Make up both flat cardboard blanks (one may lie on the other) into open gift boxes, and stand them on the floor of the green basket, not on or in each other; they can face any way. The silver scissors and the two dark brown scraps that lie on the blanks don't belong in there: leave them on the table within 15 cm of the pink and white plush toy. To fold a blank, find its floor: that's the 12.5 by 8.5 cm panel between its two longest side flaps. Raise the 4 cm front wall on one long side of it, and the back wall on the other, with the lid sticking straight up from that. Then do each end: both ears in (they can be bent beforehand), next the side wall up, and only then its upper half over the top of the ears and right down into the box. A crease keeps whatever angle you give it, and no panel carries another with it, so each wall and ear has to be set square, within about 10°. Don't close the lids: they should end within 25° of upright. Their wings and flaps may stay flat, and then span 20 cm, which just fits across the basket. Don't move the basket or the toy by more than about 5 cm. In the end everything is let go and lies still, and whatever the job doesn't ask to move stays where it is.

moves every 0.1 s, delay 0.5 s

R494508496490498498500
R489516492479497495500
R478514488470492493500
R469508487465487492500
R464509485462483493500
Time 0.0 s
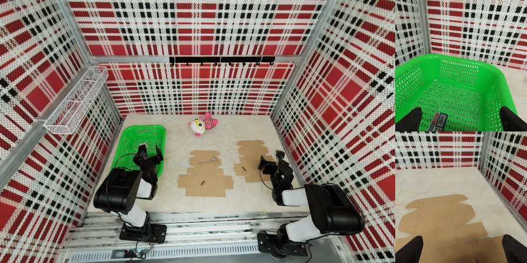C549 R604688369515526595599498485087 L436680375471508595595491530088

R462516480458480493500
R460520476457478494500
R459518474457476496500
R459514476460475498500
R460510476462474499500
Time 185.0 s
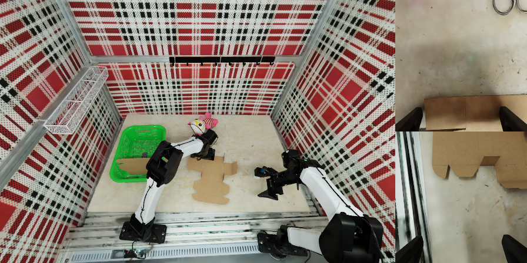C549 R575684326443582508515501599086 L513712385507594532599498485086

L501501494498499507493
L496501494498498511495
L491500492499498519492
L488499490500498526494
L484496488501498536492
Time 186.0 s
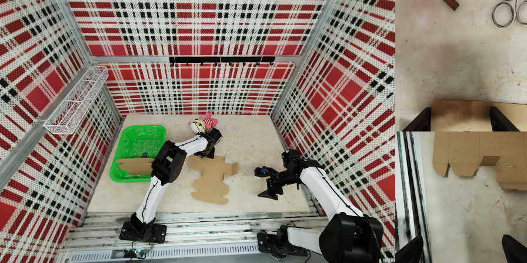C549 R575684326443582508515501599086 L513711388494593535598511486064

L502486497499500488517
L511485502497502469519
L515487501494504453505
L524490501492506443495
L524489498493507444488
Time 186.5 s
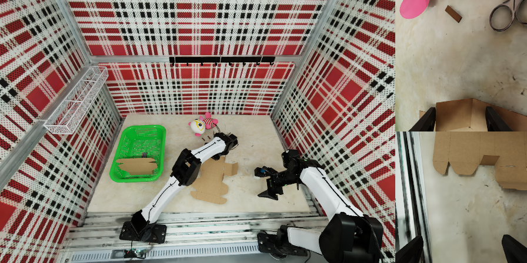C549 R575684326444582508515501599086 L515708388456579542584553488054

L523486495494507448492
L515484495496504462483
L507483494498502476487
L508481495499502486460
L511482495500503490460
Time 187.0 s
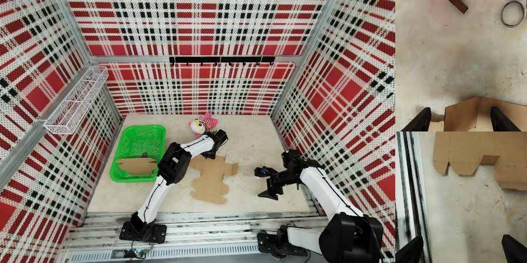C549 R575684326444582508515501599086 L512710387485592536597521488065

L511483495500503493469
L506483495501501497490
L506482497502501497500
L506482497502501497500
L504482498502501497500
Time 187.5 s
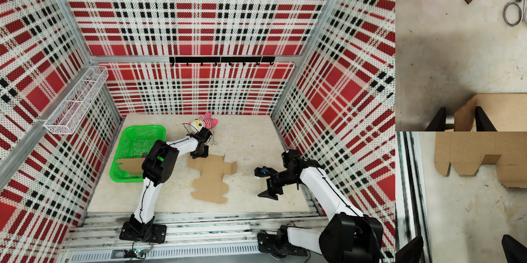C549 R575684326444582508515501599086 L511711386517593531598486488021

L505487498503500512500
L507491498504499527500
L507493501504499525500
L501504501503499518500
L484515497499496513500
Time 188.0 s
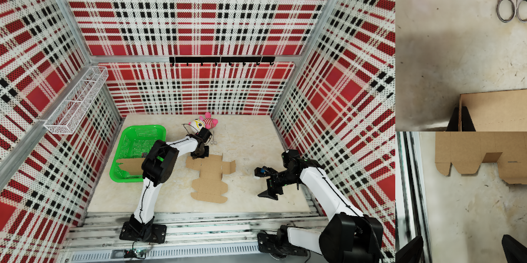C549 R575684326444582508515501599086 L512712385520593530598483488001

L479515502499495510500
L484513504499495508500
L487513504499496506500
L491511503499497505500
L496504504501498502500
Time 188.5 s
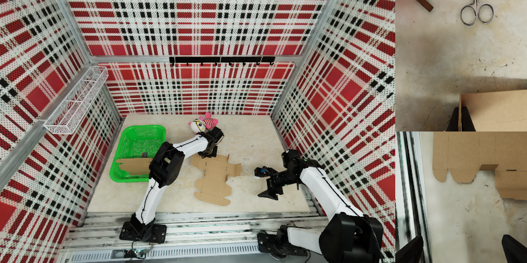C549 R575684326444582508515501599086 L519706384508594533598498482001

L500498504
L503495503
L503496503
L504496502
L504496502
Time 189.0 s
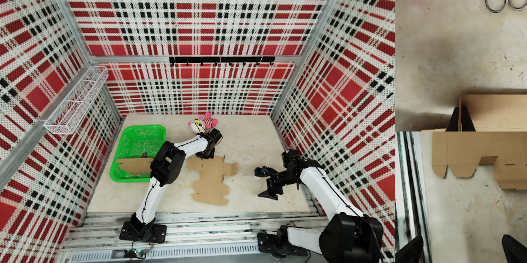C549 R575684326444582508515501599086 L514710383499595531599506485001

L504496502
L503496502
L503496502
L502497501
L502497500
L502497500
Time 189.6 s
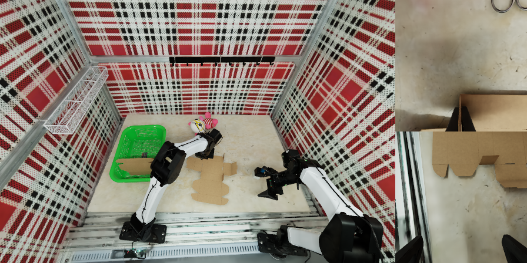C549 R575684326444582508515501599086 L513710384498595531599507486001

L501497500
L501497500
L501498500500500500522
L501498500500500500522
L501498500500500500516
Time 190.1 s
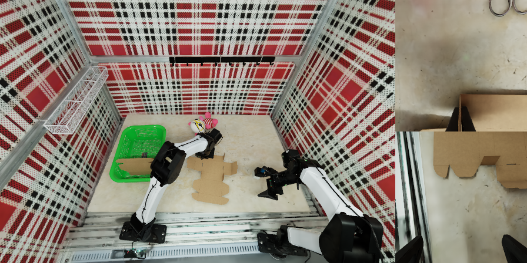C549 R575684326444582508515501599086 L514710384498595532599506486001

hold
L499500498
L499501498
L496481496498500500540
L494461493498500500540
L493449492497501499540
